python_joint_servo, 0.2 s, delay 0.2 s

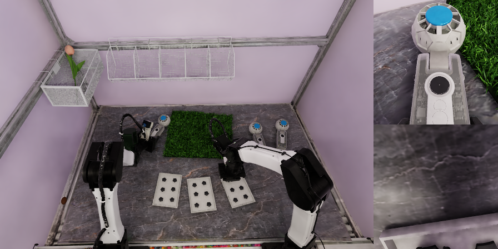R joints 34 109 71 -52 0 31, 282 -119 16, 0 0 -100, 4 -100 0, 18. L joints -1 123 57 37 24 12, 521 229 23, 79 -42 -44, -46 -89 1, 47. Camera -120 67 878, 64 -1 -77, -2 -100 -1
right.servo_j([0.591, 1.902, 1.241, -0.911, 0.006, 0.532])
right.gripper.move(0.018)
left.servo_j([-0.020, 2.148, 1.003, 0.651, 0.423, 0.206])
left.gripper.move(0.047)

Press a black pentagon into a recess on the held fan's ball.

right.servo_j([0.579, 1.847, 1.323, -1.015, -0.012, 0.529])
right.gripper.move(0.011)
left.servo_j([0.026, 1.998, 1.101, 0.295, 0.614, 0.235])
left.gripper.move(0.000)
